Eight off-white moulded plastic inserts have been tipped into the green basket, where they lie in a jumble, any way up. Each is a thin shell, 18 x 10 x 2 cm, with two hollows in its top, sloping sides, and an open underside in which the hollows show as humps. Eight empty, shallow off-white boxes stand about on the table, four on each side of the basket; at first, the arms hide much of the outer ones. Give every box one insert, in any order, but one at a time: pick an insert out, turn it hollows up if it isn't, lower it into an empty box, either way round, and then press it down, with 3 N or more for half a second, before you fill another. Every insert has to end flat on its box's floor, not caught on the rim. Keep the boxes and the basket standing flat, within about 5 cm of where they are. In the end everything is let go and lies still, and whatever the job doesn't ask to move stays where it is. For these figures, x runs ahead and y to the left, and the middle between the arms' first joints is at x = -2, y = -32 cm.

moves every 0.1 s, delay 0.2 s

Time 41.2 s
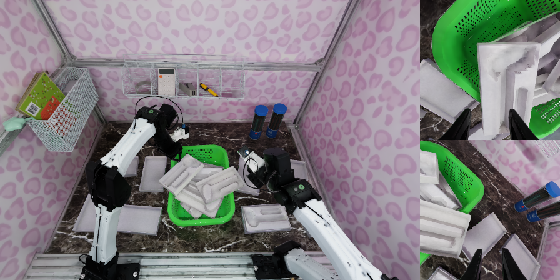C550 R541660353480565573576463554021 L465678370524597501576482438044

R523511491473526510500 L501497500
R522511489474525510500 L501497500
R519511488475523509500 L501497500
R517511487476522509500 L501498500
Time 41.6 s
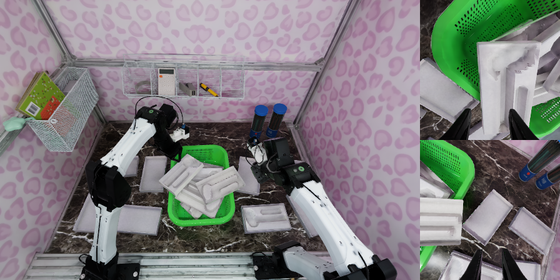C550 R549664353491582557590482540021 L465678370524597501576482438044

R512508488479518508500
R510506488482516507500
R507503489486513506500
R505501491490510505500
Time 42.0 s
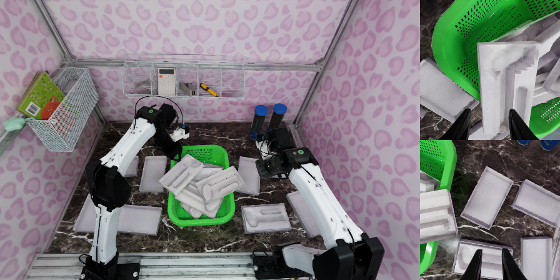C550 R554668352496592540597494524021 L465678370524597501576482438044

R503498493493507504500
R501497495496504503500
R500495496498503502500
R500495497499502502500
